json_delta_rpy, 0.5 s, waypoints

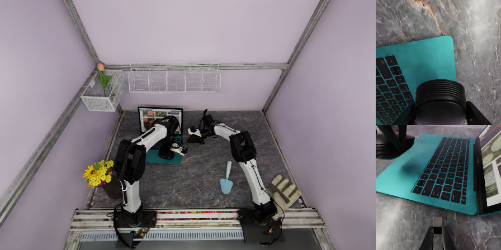R 445 35 34, -17 88 -44, 98 18 0, 13. L 326 161 80, -5 1 -100, -97 25 5, 58. Camera -122 51 900, 63 -1 -78, -1 -100 0

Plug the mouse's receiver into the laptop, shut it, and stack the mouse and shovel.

{"right": {"position": {"x": 4.2, "y": -2.0, "z": -8.6}, "rotation": {"roll": -1.0, "pitch": 0.0, "yaw": -1.0}, "grip": 0.00}, "left": {"position": {"x": 12.6, "y": 52.3, "z": -44.4}, "rotation": {"roll": 0.1, "pitch": -1.7, "yaw": -3.9}, "grip": 0.20}}
